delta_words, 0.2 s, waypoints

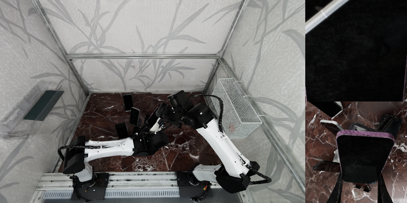R 64 549 363, -39 78 49, 82 54 -21, 93. L -8 668 376, 4 37 93, 80 54 -25, 71. Camera 890, 0 76 64, 100 0 0

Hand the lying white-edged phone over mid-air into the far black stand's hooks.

R open 1 L left 1 up 1 near 1 tipaway 0 close 15
